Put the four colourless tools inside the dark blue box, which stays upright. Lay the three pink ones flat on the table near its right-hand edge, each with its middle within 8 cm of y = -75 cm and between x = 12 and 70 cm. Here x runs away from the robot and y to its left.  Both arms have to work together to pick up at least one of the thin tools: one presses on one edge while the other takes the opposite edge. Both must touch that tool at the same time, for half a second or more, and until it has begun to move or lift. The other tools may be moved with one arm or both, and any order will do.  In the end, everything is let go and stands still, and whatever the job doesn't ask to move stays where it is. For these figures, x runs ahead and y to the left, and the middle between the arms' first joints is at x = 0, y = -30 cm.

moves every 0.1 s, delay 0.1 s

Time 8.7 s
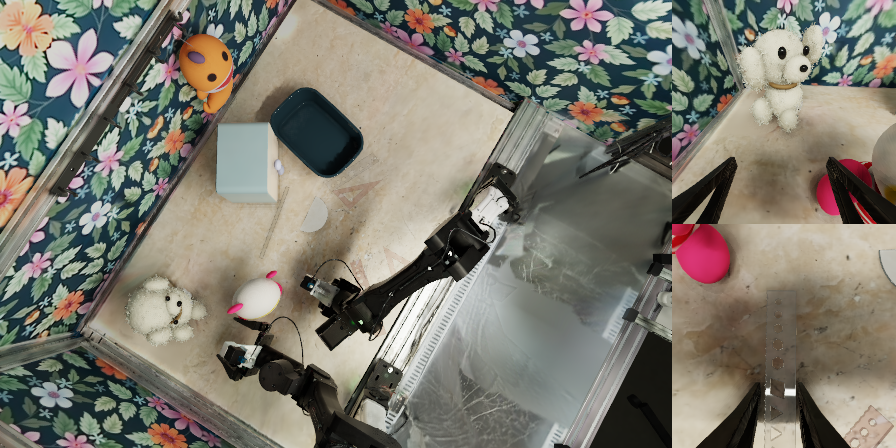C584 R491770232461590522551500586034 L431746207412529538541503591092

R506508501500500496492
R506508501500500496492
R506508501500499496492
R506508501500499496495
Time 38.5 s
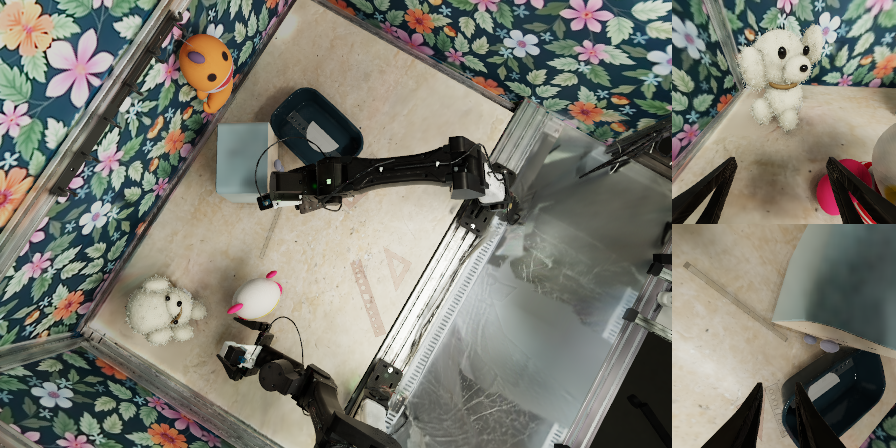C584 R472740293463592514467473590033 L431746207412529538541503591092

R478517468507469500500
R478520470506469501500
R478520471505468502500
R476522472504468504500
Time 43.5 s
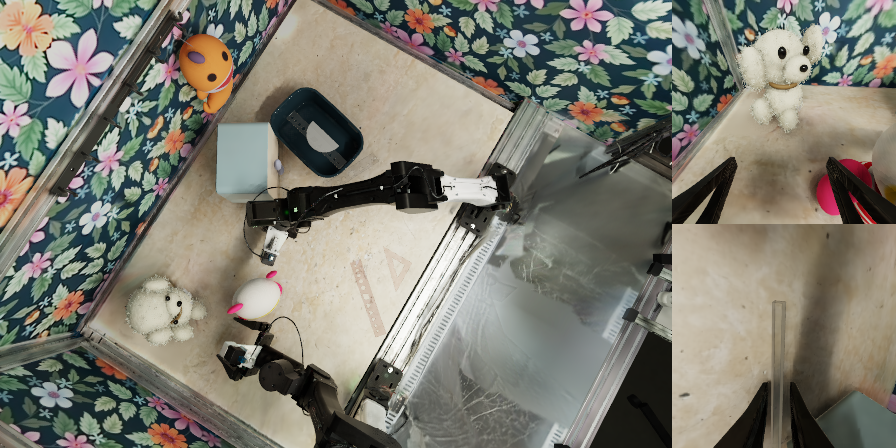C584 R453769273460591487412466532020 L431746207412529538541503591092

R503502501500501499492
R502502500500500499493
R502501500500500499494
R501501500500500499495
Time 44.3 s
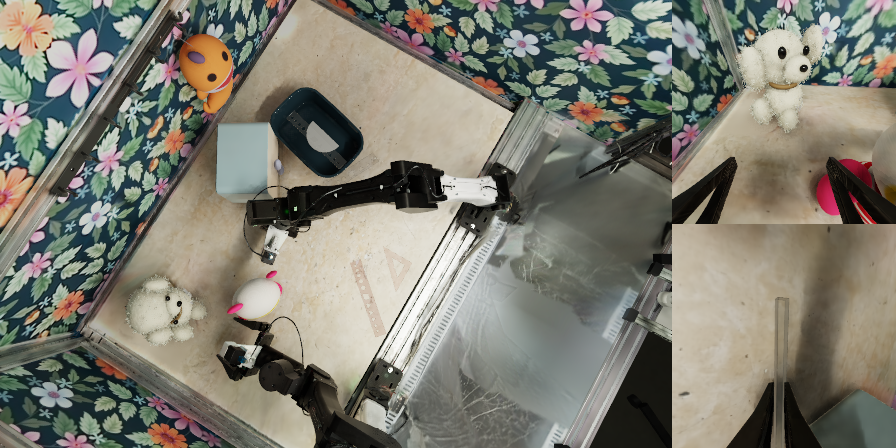C584 R454769273461591487412467533011 L431746207412529538541503591092

R499479500
R495481500
R496487500
R496490500
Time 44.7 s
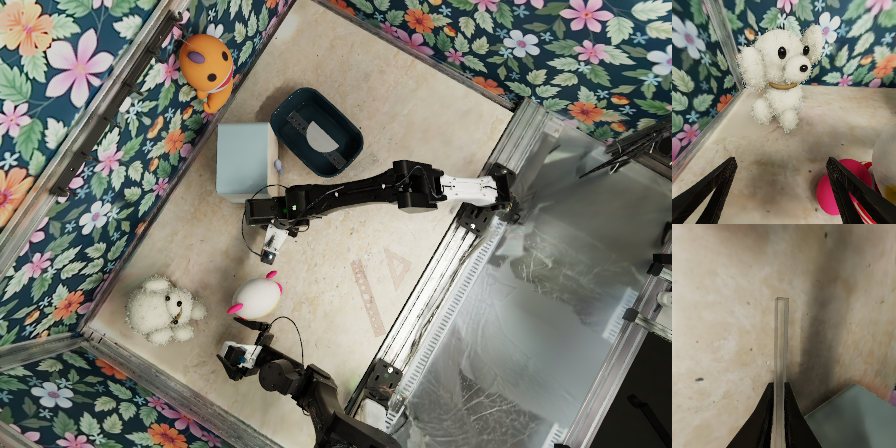C584 R455767274464592487411470533011 L431746207412529538541503591092

R504483502500499504500
R513476504500499504500
R523466504500503504500
R523448503499506506500
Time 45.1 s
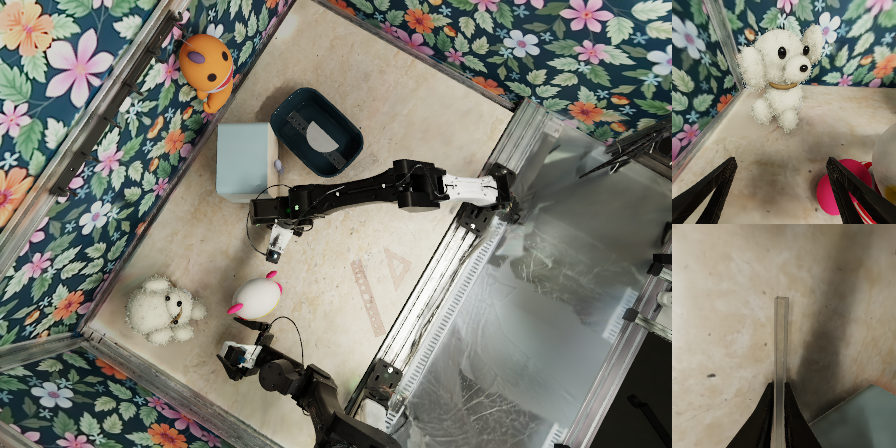C584 R462769275469594487409474533011 L431746207412529538541503591092

R520440498499514507500
R516437494498520507500
R517442494498526505500
R522450493498528503500
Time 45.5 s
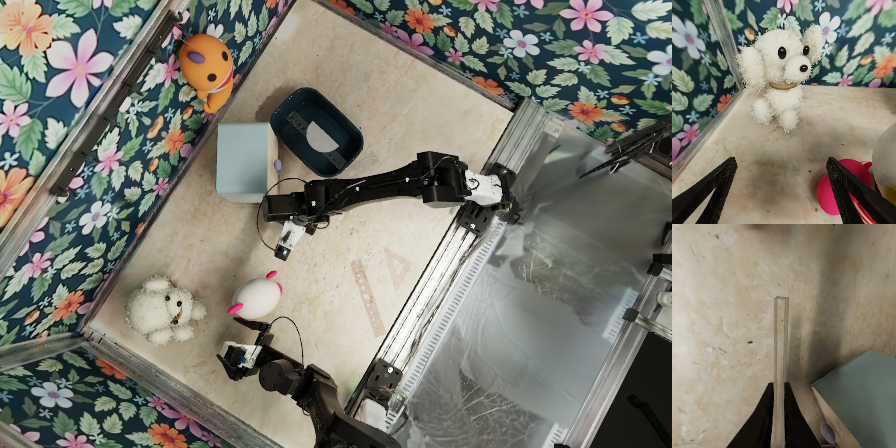C584 R468756275465593491416473547011 L431746207412529538541503591092

R526459500498529501500
R528463507498530500500
R529467517498531501500
R529469522498531502500
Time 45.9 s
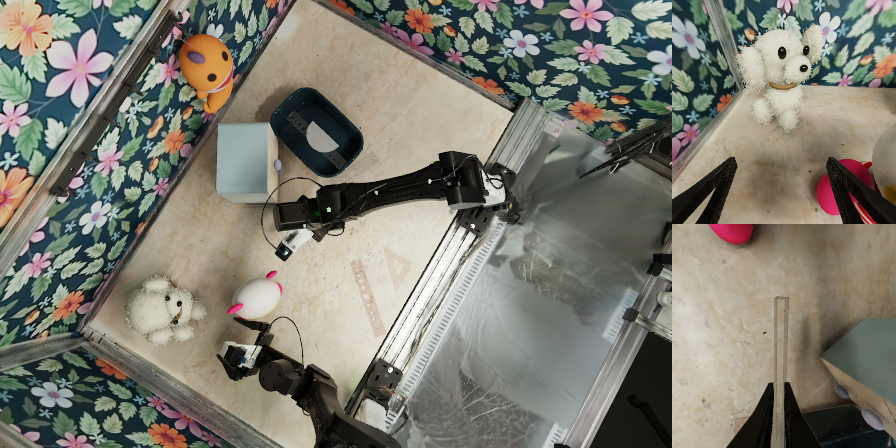C584 R477749276468595499430477568011 L431746207412529538541503591092

R530473528497530503500
R527475532497530504500
R525478537497530504500
R524480539497530505500
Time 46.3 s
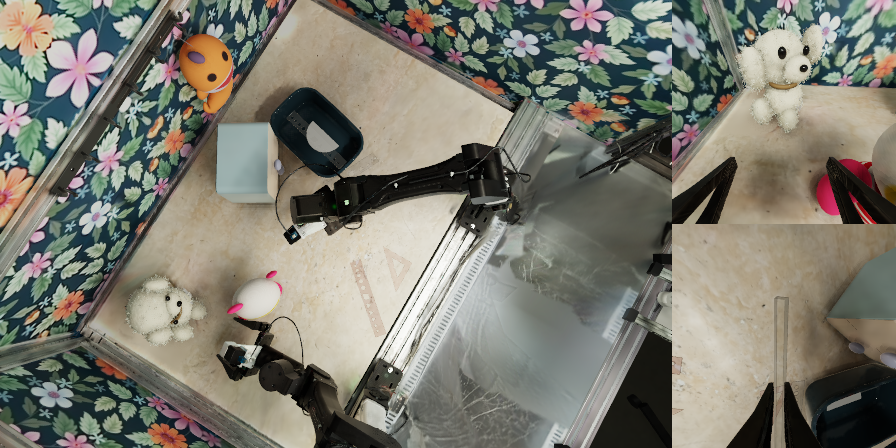C584 R488747283472596504451482585011 L431746207412529538541503591092

R523481538497530505500
R523482537497529505500
R517482537497529505500
R514483538498529504500
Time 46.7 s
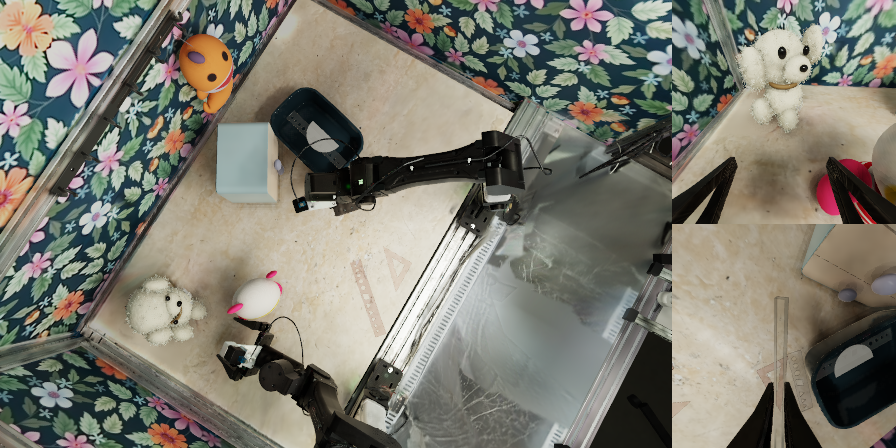C584 R496746295475597508477486596011 L431746207412529538541503591092

R508484539498529505500
R505485539498529505500
R499486539498529506500
R493486539498529506500
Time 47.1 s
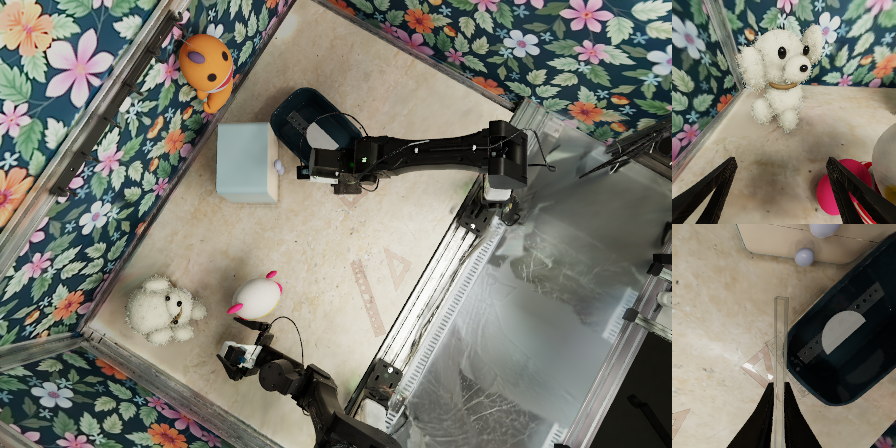C584 R499746307479597511506490599011 L431746207412529538541503591092

R483486539498529506500
R475488540499528506500
R474493540498528505500
R477495539498528504500
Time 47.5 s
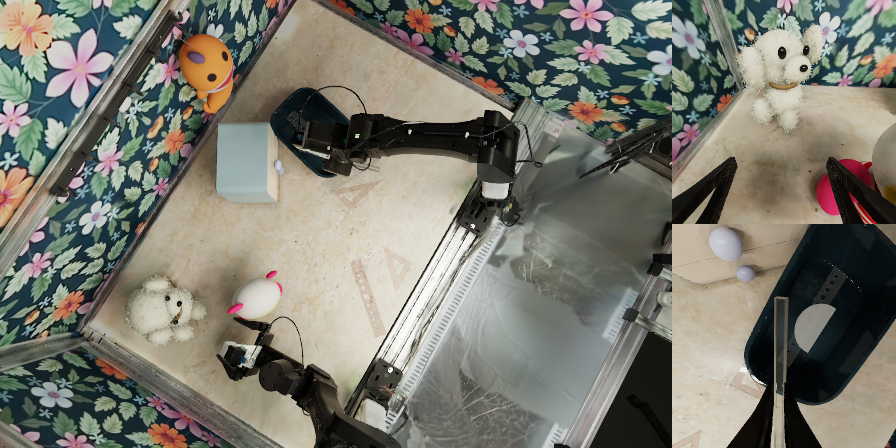C584 R493744319479597514533494594011 L431746207412529538541503591092

R485493528500520503500
R486492525500518503500
R488492522500517503500
R485492523500517503500
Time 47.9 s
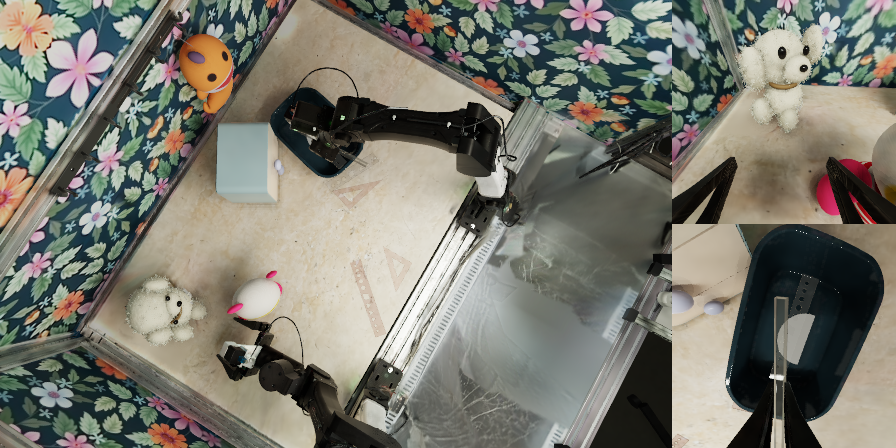C584 R488745327481597515551497586011 L431746207412529538541503591092

R490493521501514503500
R492493517501512502500
R493492514502510502500
R491492514502509503500
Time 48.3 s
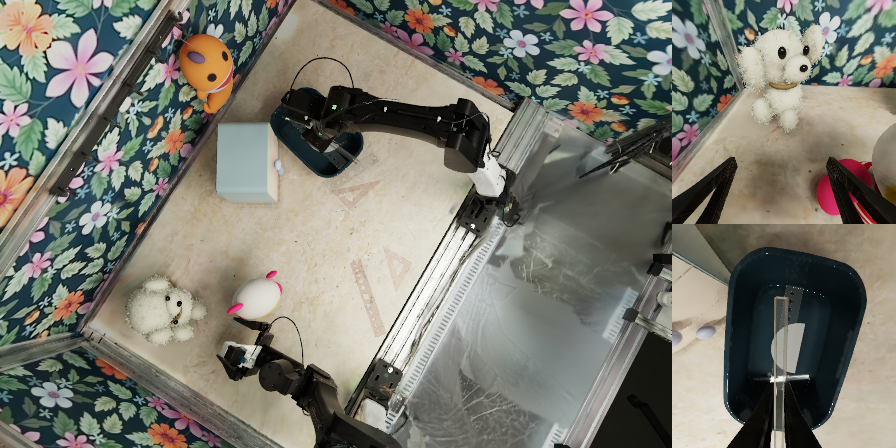C584 R486745332482597515561499579011 L431746207412529538541503591092

R493493514502508502500
R494493514502508502500
R493493514502508502500
R493492513502508502500
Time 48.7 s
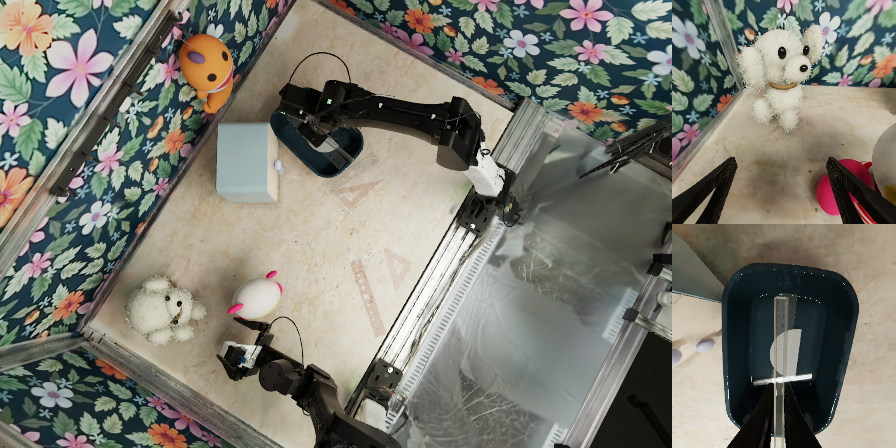C584 R484745335483597515567500575011 L431746207412529538541503591092

R494492511503506502500
R496492509503504502500
R498493507503503502500
R498492506503502502500
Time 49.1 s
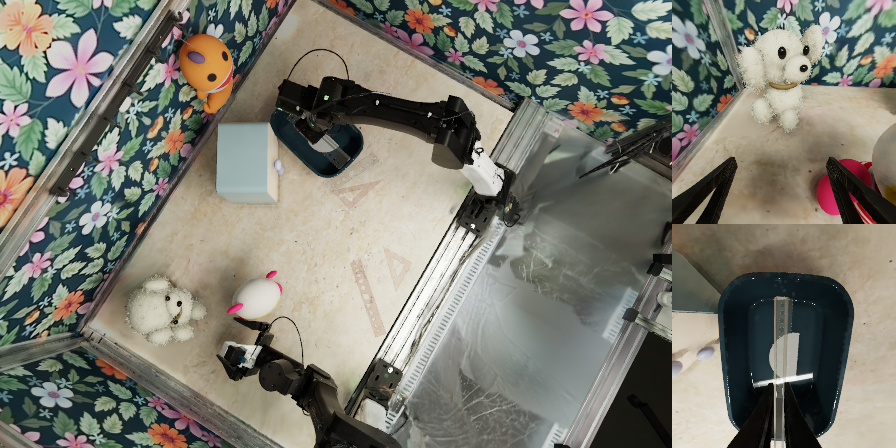C584 R483745336483597515569501572011 L431746207412529538541503591092

R497492506503502502500
R497492506504502502500
R497493506503502502500
R498495504503501501500
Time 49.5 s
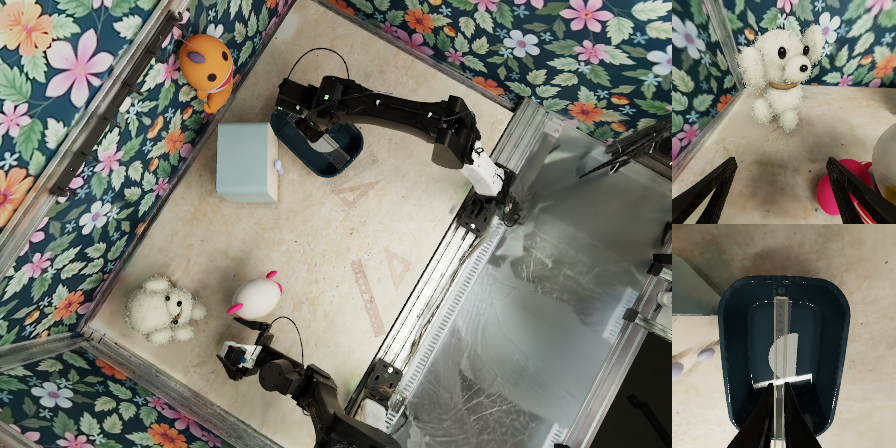C584 R483745337483597517570500571011 L431746207412529538541503591092

R498496503
R498497502
hold
hold
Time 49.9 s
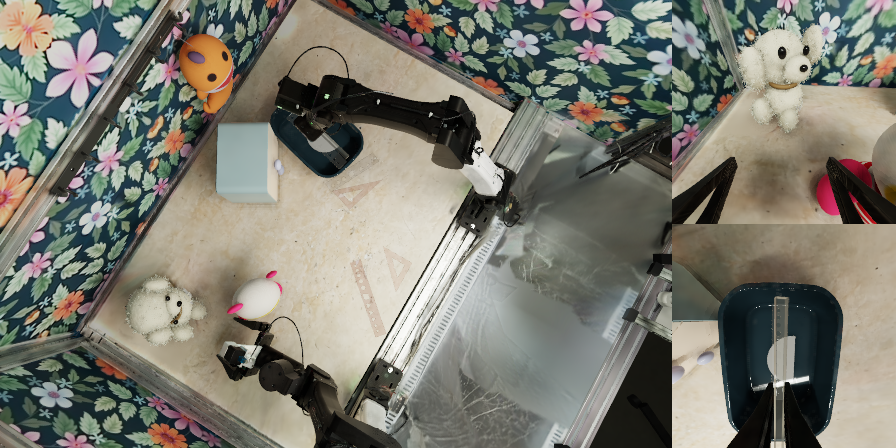C584 R483744338483597519571499571011 L431746207412529538541503591092

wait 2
R499511502
R497521505
R498534505
R500540504
R500536502
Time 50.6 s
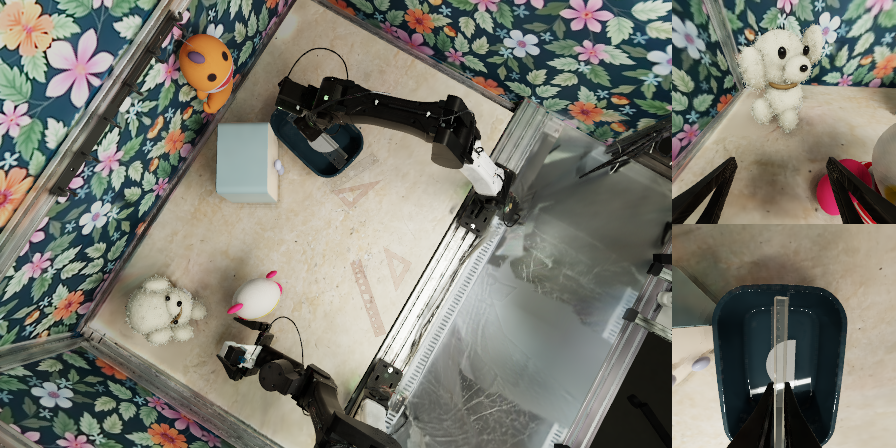C584 R483750339483597519571499570011 L431746207412529538541503591092

R497530501
R496524501
R497523501
R499522500
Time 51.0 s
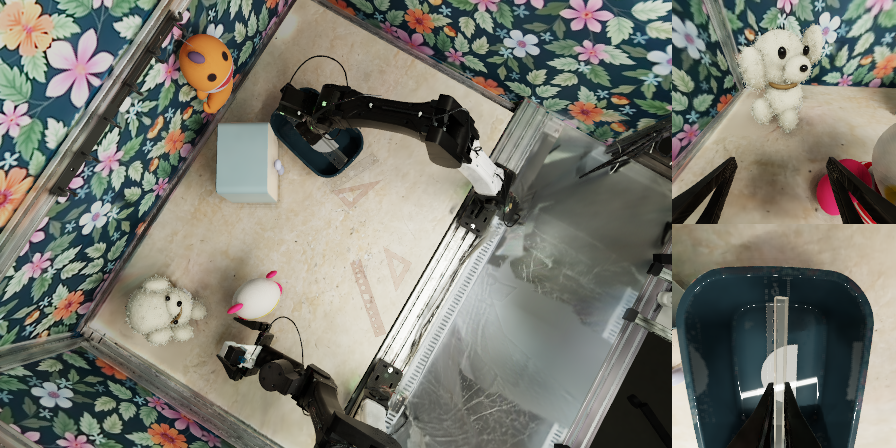C584 R482756339482597519571499570011 L431746207412529538541503591092

R500520500
R501518500
R502517499
R503518499
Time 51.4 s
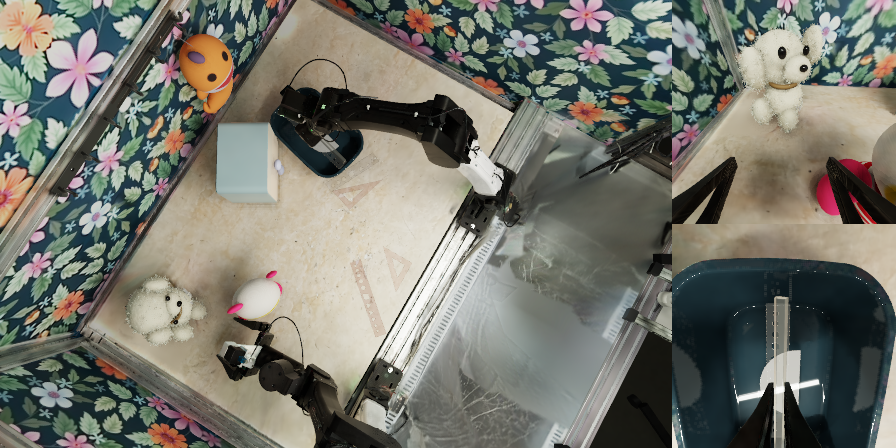C584 R481760340481596519571500570011 L431746207412529538541503591092

R503518499
R503516499
R503513499
R503511499
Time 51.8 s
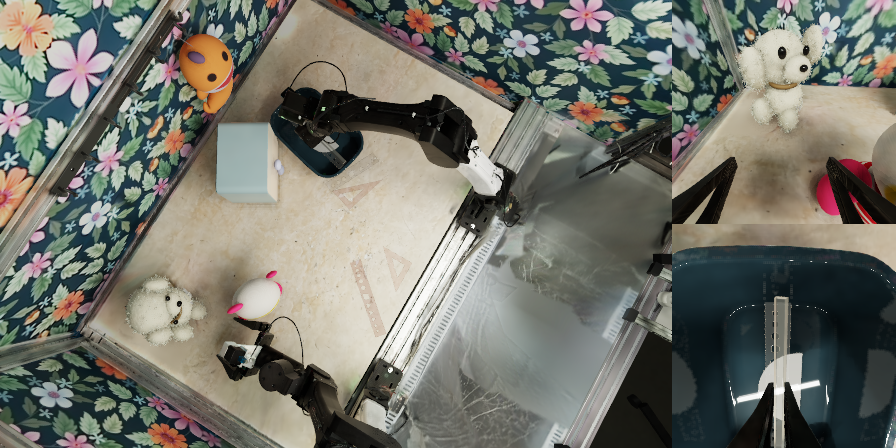C584 R481762340481596519571500570011 L431746207412529538541503591092

R503510499499500499520
R504510499499500499520
R504510499499499498513
R504509499
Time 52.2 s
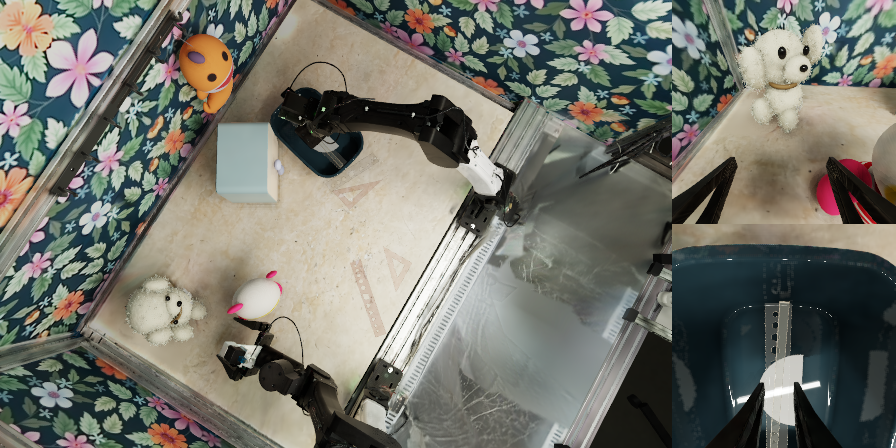C584 R482763340481596519571500570030 L431746207412529538541503591092

R502505499
R501503499
hold
hold
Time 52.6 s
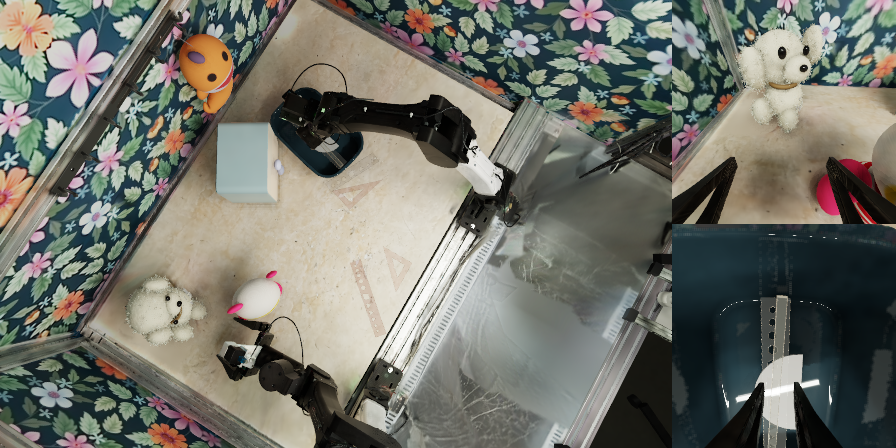C584 R482764340482597519571499570030 L431746207412529538541503591092

hold
hold
R500488499
R501476500
R500462500
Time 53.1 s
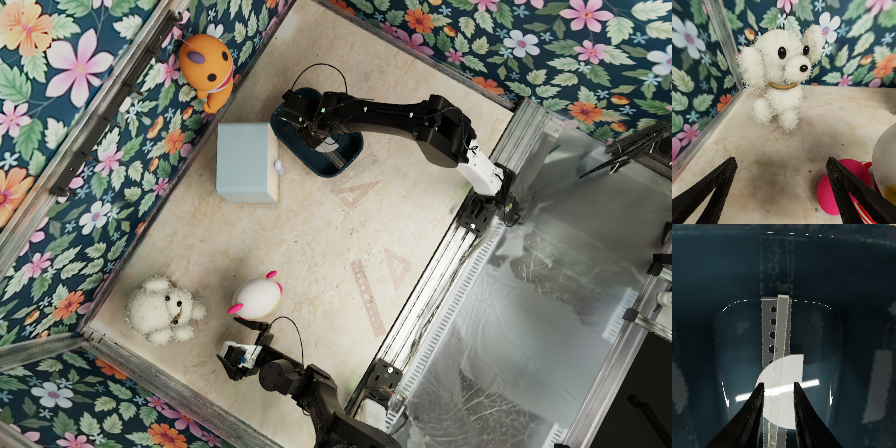C584 R483764339483597518571499571030 L431746207412529538541503591092

R499451501
R504447499500500501521
R512448496500500501521
R523455492500492501512
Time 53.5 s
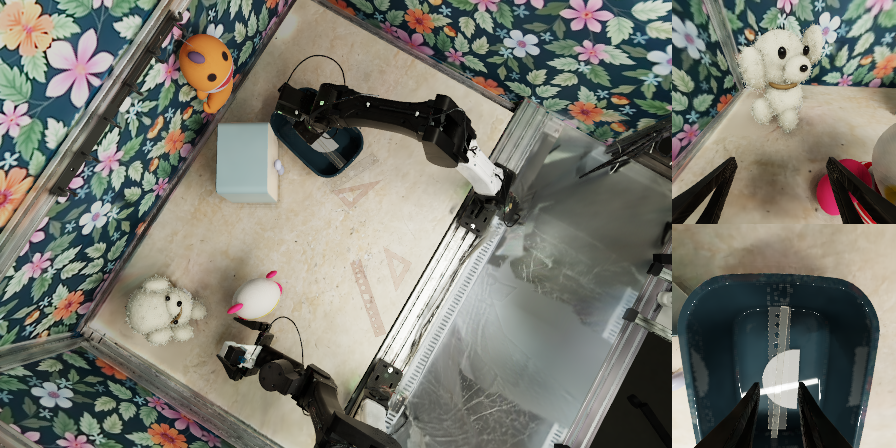C584 R482755340483597518571499571050 L431746207412529538541503591092

R528456490502484504500
R534462488503478506500
R533469488503474509500
R529475487504473510500
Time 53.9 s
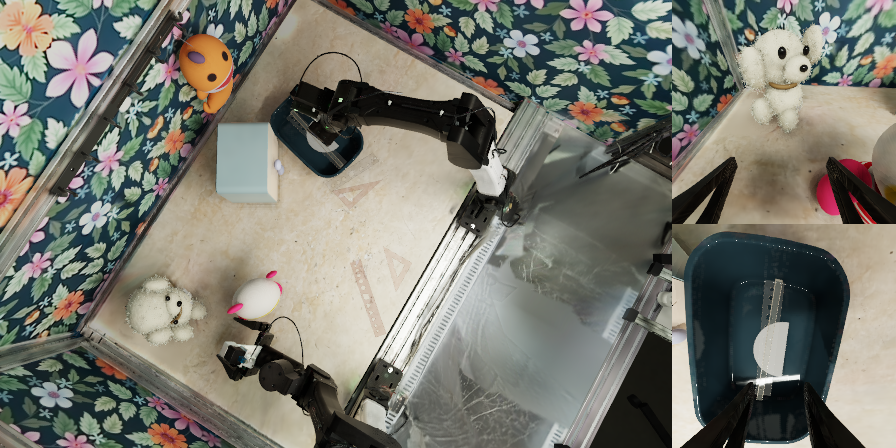C584 R495748336482597515558498581051 L431746207412529538541503591092

R527477487504472511500
R525477487504471512500
R525477487504471513500
R524478487503470513500
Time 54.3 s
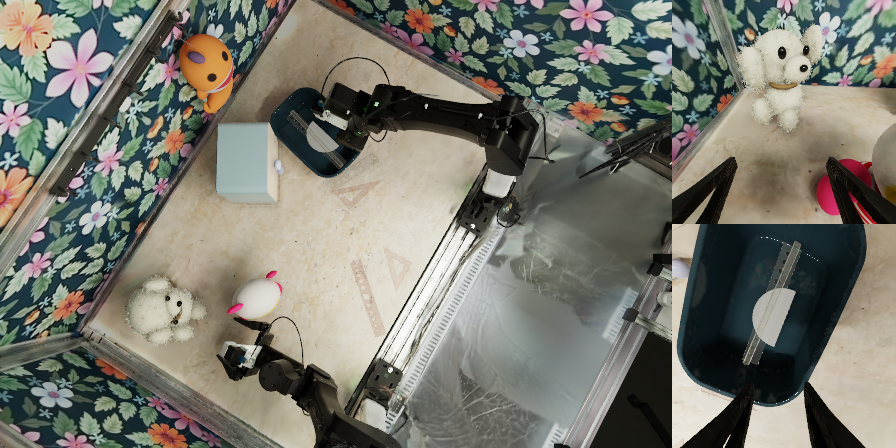C584 R508747332475596510536500593051 L431746207412529538541503591092

R524480486502470512500
R522482486502469512500
R523485485501469511500
R520490485501469511500
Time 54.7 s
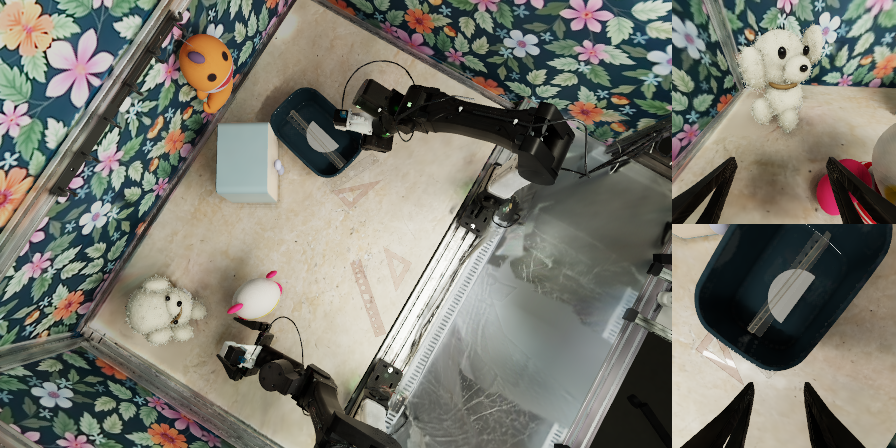C584 R518746328467594502510502600051 L431746207412529538541503591092

R517495485501469511500
R513503486500469511500
R510508487499469511500
R504511490499470511500
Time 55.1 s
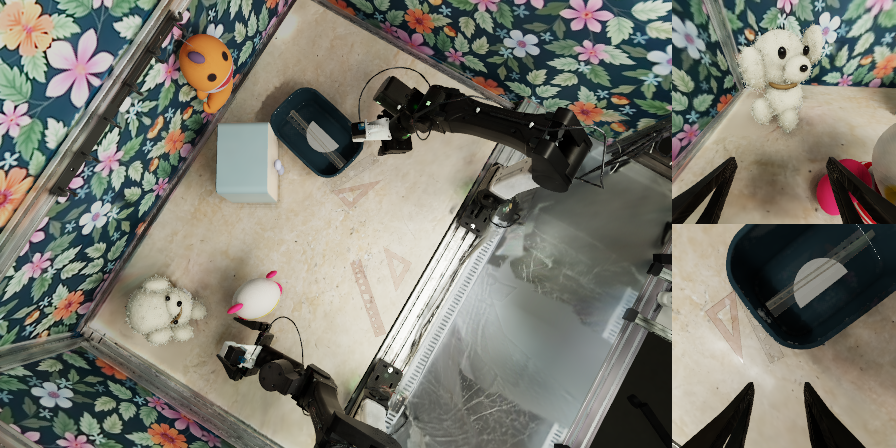C584 R526750326464593491483503598051 L431746207412529538541503591092

R500512491499473511500
R496512491499477510500
R496508492499483508500
R495505493499486507500
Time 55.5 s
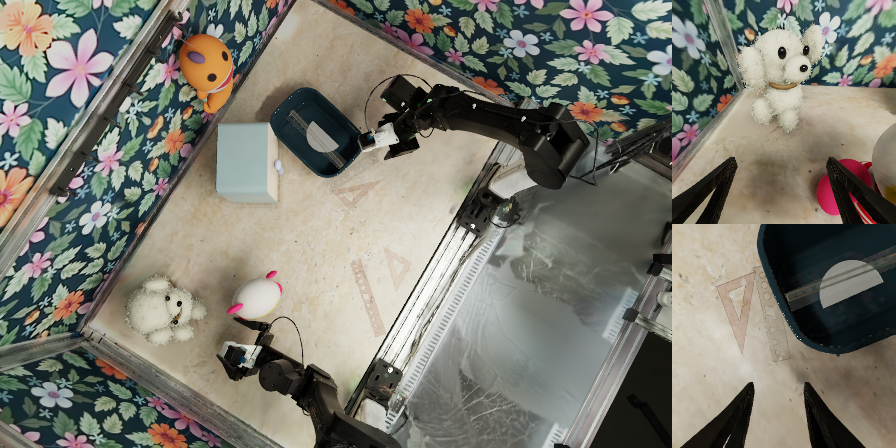C584 R528756324462590481462503592051 L431746207412529538541503591092

R494503495499489507500
R496505495498490505500
R497505495498491504500
R497504495498492504500
